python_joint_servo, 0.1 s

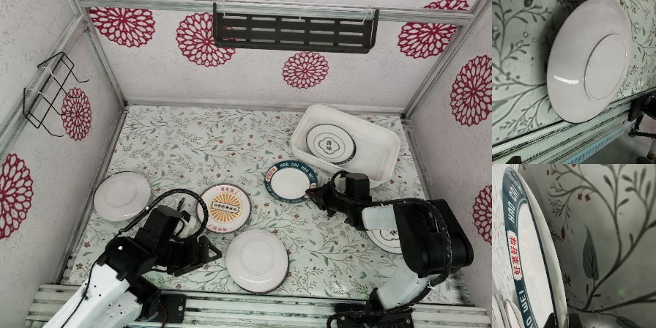R joints 9 102 34 23 -31 63, 363 -157 28, 54 62 -57, -35 -45 -82, 5. L joints -28 37 30 -52 32 -50, 105 146 119, 13 -68 -72, 15 -71 69, 70. Camera -117 49 900, 56 1 -83, 5 -100 2
right.servo_j([0.153, 1.776, 0.598, 0.410, -0.547, 1.105])
right.gripper.move(0.005)
left.servo_j([-0.494, 0.643, 0.522, -0.914, 0.564, -0.879])
left.gripper.move(0.070)

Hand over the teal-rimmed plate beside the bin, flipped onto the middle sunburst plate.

right.servo_j([0.139, 1.632, 0.634, 0.177, -0.557, 1.093])
right.gripper.move(0.000)
